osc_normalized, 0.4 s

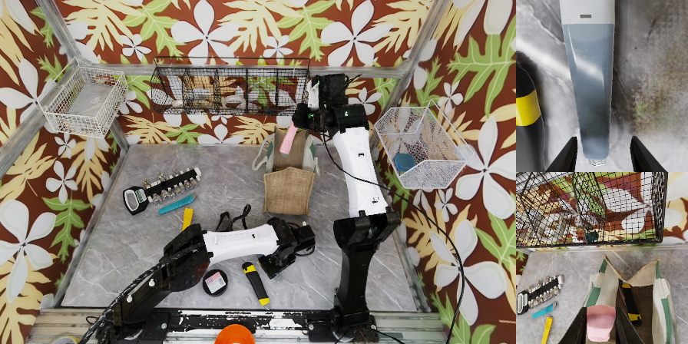R 506 -177 369, 71 33 -62, 13 -93 -35, 24. L 167 -113 22, -1 2 -100, 59 -81 -2, 47. Camera -120 -56 886, 63 0 -78, 1 -100 0

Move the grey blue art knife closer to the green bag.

[0.018, 0.046, -0.236, -0.154, 0.102, -0.003, 0.61, 0.039, 0.091, 0.232, 0.006, 0.011, -0.051, -0.02]
